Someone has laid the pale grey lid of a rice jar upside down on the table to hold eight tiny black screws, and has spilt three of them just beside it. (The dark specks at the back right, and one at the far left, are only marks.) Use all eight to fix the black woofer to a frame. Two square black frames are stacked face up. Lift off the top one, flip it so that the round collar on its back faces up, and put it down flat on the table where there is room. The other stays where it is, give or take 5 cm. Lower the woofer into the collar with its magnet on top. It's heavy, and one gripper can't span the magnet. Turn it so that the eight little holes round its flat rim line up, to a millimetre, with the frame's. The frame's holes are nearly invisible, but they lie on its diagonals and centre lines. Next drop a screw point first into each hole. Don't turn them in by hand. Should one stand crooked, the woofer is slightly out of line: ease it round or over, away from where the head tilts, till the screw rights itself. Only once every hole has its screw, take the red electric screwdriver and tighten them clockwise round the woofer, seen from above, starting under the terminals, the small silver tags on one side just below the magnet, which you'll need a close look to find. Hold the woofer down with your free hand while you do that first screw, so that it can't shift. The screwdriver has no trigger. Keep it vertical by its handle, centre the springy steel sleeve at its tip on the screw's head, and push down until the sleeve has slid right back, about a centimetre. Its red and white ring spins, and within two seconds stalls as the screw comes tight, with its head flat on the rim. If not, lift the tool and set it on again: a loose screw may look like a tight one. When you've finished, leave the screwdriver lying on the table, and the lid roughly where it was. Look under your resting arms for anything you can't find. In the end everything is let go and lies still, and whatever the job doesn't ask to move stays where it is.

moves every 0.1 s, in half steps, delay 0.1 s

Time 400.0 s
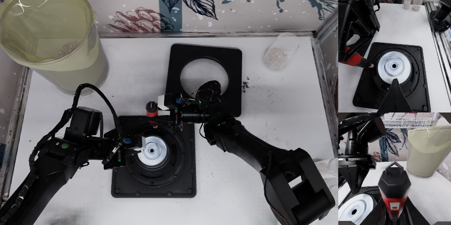C572 R480673307402517506507501600032 L475682280573568505510498400000

R510566496477506484490
R509566495477506484490
R509566495477506484490
R509566495477506484490
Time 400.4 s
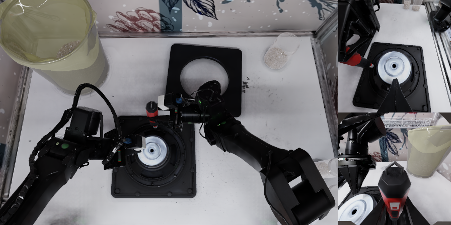C572 R480673307402517506507501600032 L475682280573568505510498400000

R509566495477506484490
R509566495477506484490
R509566495477506484490
R509566495477506484490
R510566496477506484490
R510566496477506484490
R509566495477506484490
R509566495477506484490
R509566495477506484490
R509566495477506484490
R509566495477506484490
R509566495477506484490
R510566496477506484490
R510566496477506484490
R509566495477506484490
R504532496486502491490
R499496499499500499490
R497478500
R496462501497498497490
R497458500
R500454497
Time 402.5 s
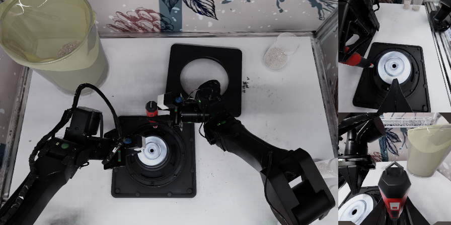C572 R480673307402518506507504600032 L475682280573568505510498400000

R502454496
R499454499507498502490
R499454501508498503490
R499454501510498505490
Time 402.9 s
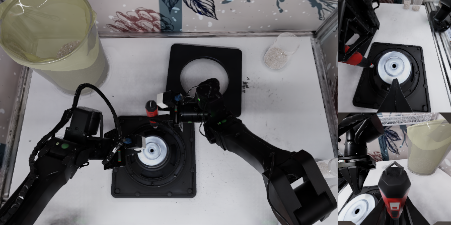C572 R481674307402520506507506600032 L475682280573568505510498400000

R499454501510498505490
R499454501510498505490
R499454501510498505490
R499458501510498505490
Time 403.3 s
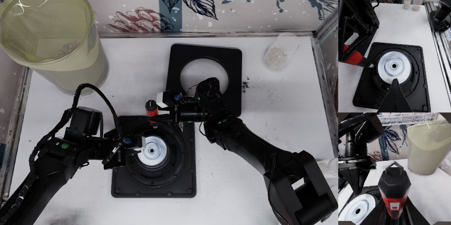C572 R481672307402520505507506600032 L475682280573568505510498400000

R497470500510498505490
R497478500507500505490
R499480501507500505490
R499480501507500505490
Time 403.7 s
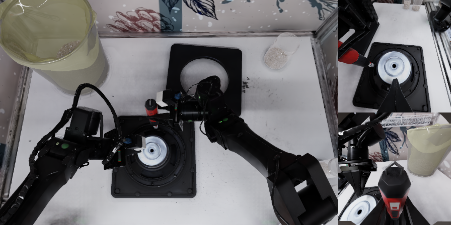C572 R481670307402520506507505600032 L475682280573568505510498400000

R499482501507500505490
R499486501506500503490
R499492501
R499496501
